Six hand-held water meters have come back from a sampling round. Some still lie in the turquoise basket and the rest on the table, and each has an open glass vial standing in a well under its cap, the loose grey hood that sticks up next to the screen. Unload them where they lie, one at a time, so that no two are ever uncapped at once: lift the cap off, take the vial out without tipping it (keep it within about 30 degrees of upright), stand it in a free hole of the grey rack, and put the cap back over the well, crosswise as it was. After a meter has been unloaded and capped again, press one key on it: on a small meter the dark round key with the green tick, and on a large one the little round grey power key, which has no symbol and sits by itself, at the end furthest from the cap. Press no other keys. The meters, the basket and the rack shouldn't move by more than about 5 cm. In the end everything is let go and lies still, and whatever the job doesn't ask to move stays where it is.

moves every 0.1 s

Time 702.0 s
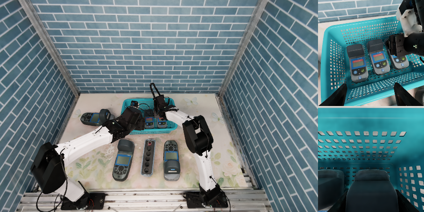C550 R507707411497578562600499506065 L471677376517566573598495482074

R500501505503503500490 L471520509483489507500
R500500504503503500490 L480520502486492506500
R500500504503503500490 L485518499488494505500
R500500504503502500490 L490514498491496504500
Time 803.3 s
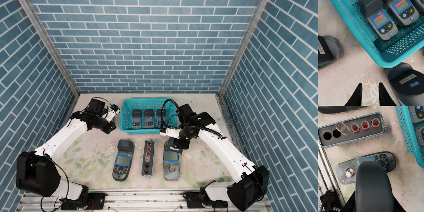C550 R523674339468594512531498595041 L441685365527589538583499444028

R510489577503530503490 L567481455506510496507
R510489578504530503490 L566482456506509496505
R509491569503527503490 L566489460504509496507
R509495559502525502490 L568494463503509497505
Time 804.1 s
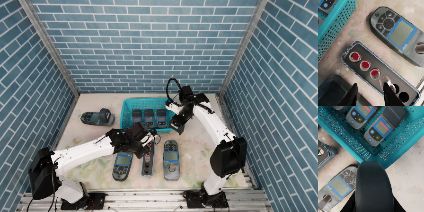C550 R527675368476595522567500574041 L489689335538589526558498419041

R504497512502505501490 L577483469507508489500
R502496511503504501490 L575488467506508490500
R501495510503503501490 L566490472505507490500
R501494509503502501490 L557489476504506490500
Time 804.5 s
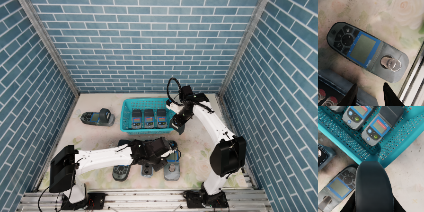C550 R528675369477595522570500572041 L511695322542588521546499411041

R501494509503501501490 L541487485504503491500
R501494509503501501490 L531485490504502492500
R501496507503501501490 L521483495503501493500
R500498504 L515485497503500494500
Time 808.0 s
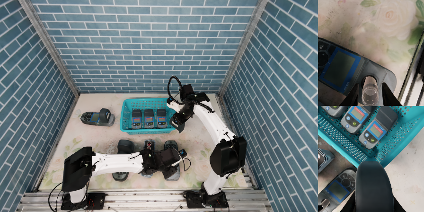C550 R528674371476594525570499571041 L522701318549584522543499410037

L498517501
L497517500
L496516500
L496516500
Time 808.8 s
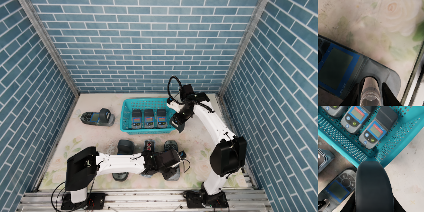C550 R528674371476594525570499571041 L522706317547585522543499410037

hold
hold
hold
L500499501500500499493
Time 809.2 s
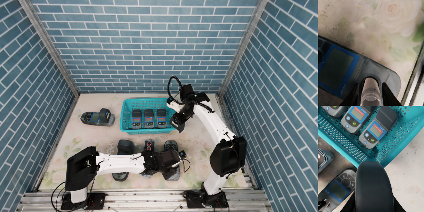C550 R528674371476594525570499571041 L522706318548585522543499410035

L500499500500500499493
L500499500500500500486
L500499500500500500486
L503476501501500496486
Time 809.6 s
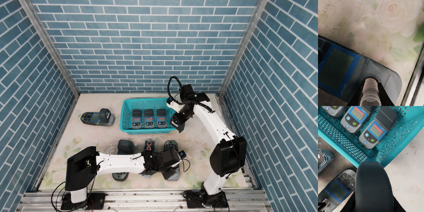C550 R528674371476594525570499571041 L522706318548585522544499410023

L506453501502500491487
L506447501502500492493
L506443502503500492493
L505448501502500494493
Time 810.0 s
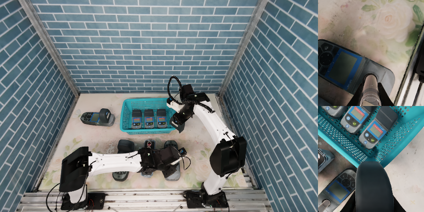C550 R528674371476594525570499571041 L522697318551583523543498410023

L502455501501500496490
L501443500501500496490
L499430500501500495490
L491432500502495496490
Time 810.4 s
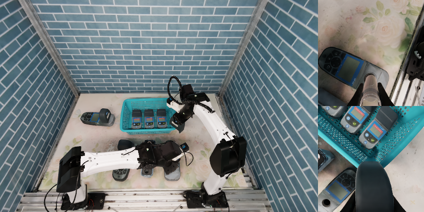C550 R528674371476594525570499571041 L524683318553581524544498410023

L482443499502490498490
L460474499500480506490
L445498501499471512490
L439496503499463512490
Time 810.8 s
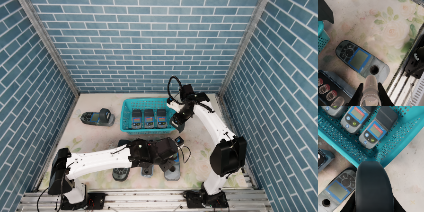C550 R528674371476594525570499571041 L515676319545584532559499420023

L436489507499457510490
L438494510499456512490
L440500511499456514490
L445510508500464515490
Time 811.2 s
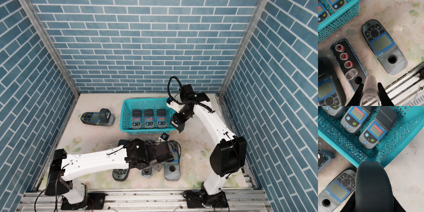C550 R528674371476594525570499571041 L499676320520589542586504448023

L449522505500471516490
L462526502500481513490
L472527502501488510490
L482520503502493507490
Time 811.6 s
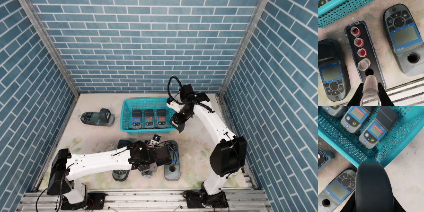C550 R528674371476594525570499571041 L490684320504591541593512464023

L489514504502496505490
L493507504503498504490
L494504504503499504490
L492503503503499505490
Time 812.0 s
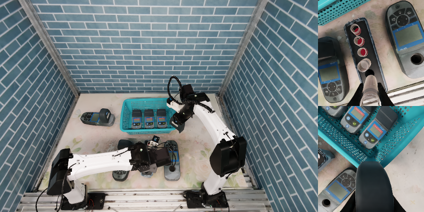C550 R528674371476594525570499571041 L490686320504591542593511466023

L492502503503499505490
L491502503502499505490
L491503503502499505490
L492503502502499505490
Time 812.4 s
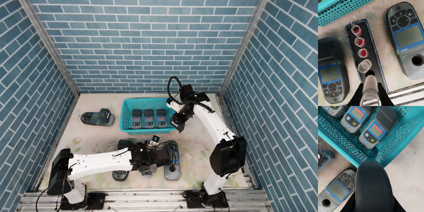C550 R528674371476594525570499571041 L490686321503590543593512466023

L493502502501499504490
L495501501
L497499500
L498499500
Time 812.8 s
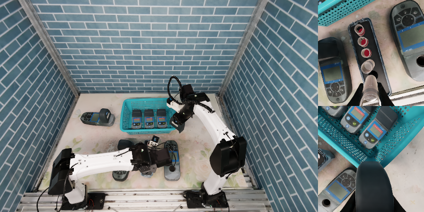C550 R528674371476594525570499571041 L489687321500590544593515467023

hold
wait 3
L502502500
L504505500
L503508500
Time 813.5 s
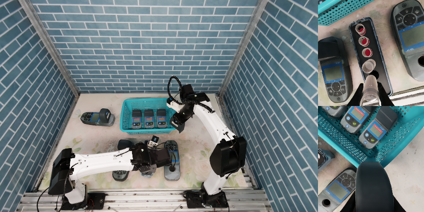C550 R528674371476594525570499571041 L488687321500590543593516467023

L503510501
L502511501
L503511501
L503510501
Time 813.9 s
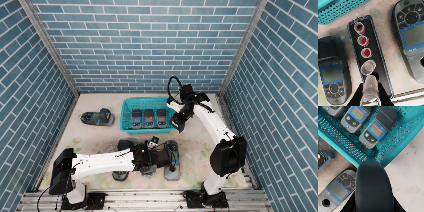C550 R528674371476594525570499571041 L488689321499590543593516468023

L504510501
L505509501
L506509501
L505509500501501497490
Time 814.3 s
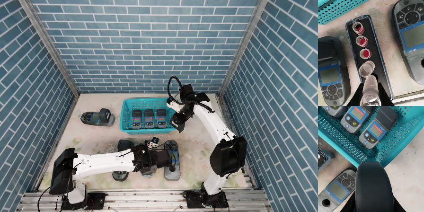C550 R528674371476594525570499571041 L489691322500590544593516468023

L504510500501501496490
L500510499502501492490
L499505498503501487490
L498501498504501483490
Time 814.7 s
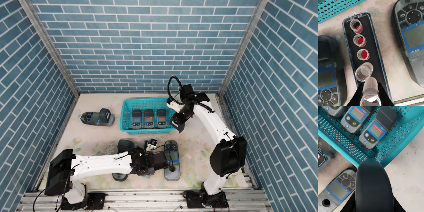C550 R528674371476594525570499571041 L487695321505589546594511468023

L499500498504501482490
L505496499503501484490
L508494500502501488490
L511493501501501492490
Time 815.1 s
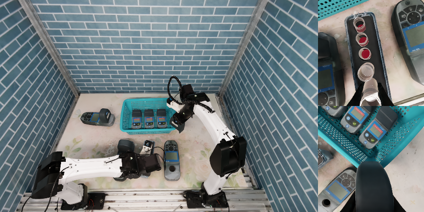C550 R528674371476594525570499571041 L485696321512587548595504468023

L509494500501501494490
L509494500501501494490
L509494500501501494490
L508494500501501495490
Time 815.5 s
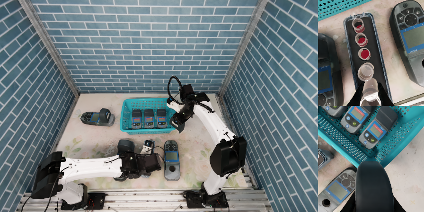C550 R528674371476594525570499571041 L486695321514586548595502468023

L506495500500501496490
L503497499
L502499499
hold
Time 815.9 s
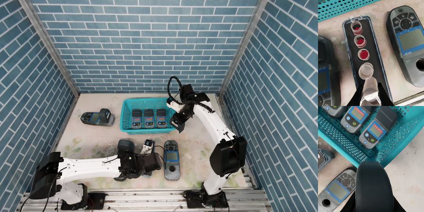C550 R528674371476594525570499571041 L487694321517585549595499468023

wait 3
L500506499
L500512498
L500516498
L500516499
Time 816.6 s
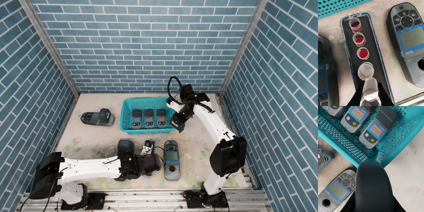C550 R528674371476594525570499571041 L487697321518586548595498468023

L500515501
L500516501
L500513501500500502514
L500511501500500502513
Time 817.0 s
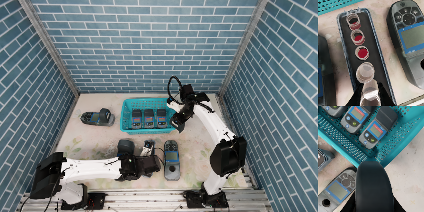C550 R528674371476594525570499571041 L487699321520585548595497468030

L503498501501500499509
L504488500502500497500
L503476496502500497500
L503464493502500495500
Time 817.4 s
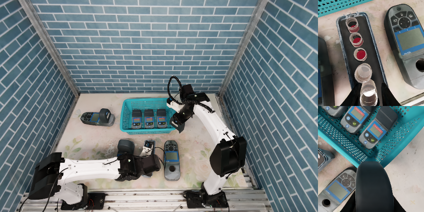C550 R528674371476594525570499571041 L488696321523584549594494467035

R499493492502497501490 L499454486501500497500
R498487483505494501490 L492450481
R494493467505487501490 L480469488500505504500
R490500455505481501490 L468490498499509509500
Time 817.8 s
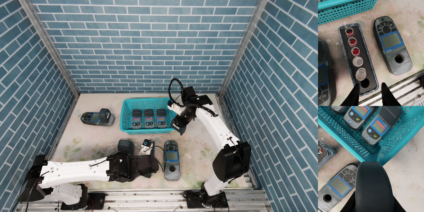C550 R529673365476594525567498574041 L489682316530582549592488463035

R485510445503475501490 L460504514499521512512
R482517441502470501490 L459509524499532513512
R481519439502468501490 L464503529499544512516
R481518437503467502490 L473494528500553509509
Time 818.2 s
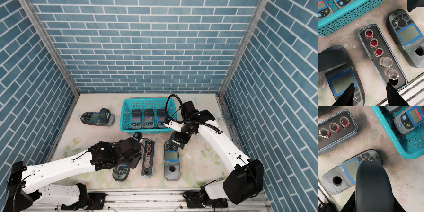C550 R526679344471594517546498589041 L473682327531586541583496445053

R481517437503467502490 L480493529499559509513
R481517437502467502490 L483496529499562509509
R483516444502470502490 L483497527499563509511
R485516451501474502490 L480499524499564509506
